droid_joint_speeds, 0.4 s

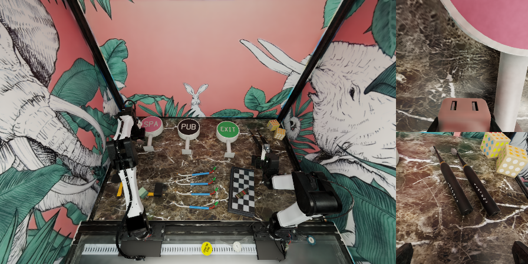R joints 2 90 22 40 13 -4, 376 -336 70, 85 -22 -47, -16 -97 18, 97. L joints 15 141 130 -72 2 9, 495 420 66, 12 -1 -99, 8 -100 2, 41. Camera -118 60 892, 64 -1 -77, 0 -100 1

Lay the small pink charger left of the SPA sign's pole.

[0.00, 0.00, 0.00, 0.00, 0.00, 0.00, 0.00, -0.02, 0.10, -0.17, 0.21, -0.03, 0.01, 1.00]
